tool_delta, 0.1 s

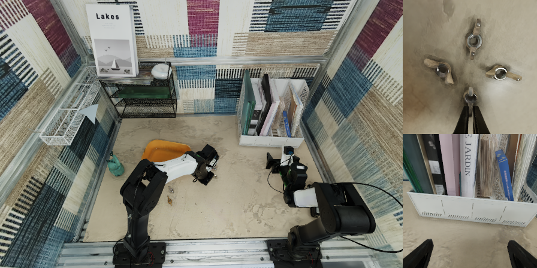R 358 781 490, 0 22 97, 100 -3 1, 89. L 2 871 415, 15 97 18, 75 0 -66, 8. Camera 891, -1 78 62, 100 1 0

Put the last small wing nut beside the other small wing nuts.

R500500500 L503501489500500500510
